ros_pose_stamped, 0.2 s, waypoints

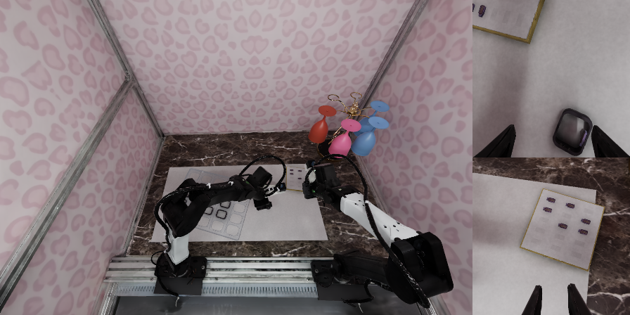R 315 -221 108, 57 12 -81, 21 -98 0, 27. L 289 -47 50, 24 -45 -86, -97 -20 -17, 75. Camera -117 36 887, 60 6 -79, 4 -100 -5
right_pose: {position: {x: 0.3149, y: -0.2215, z: 0.1080}, orientation: {x: -0.946, y: -0.102, z: -0.307, w: 0.031}}
right_gripper: {position: 0.0266}
left_pose: {position: {x: 0.2891, y: -0.0471, z: 0.0503}, orientation: {x: 0.733, y: -0.626, z: 0.248, w: 0.097}}
left_gripper: {position: 0.0754}

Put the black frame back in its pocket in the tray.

right_pose: {position: {x: 0.3150, y: -0.2215, z: 0.1080}, orientation: {x: -0.946, y: -0.103, z: -0.307, w: 0.031}}
right_gripper: {position: 0.0295}
left_pose: {position: {x: 0.2729, y: -0.0434, z: 0.0450}, orientation: {x: 0.660, y: -0.724, z: 0.158, w: 0.125}}
left_gripper: {position: 0.0760}
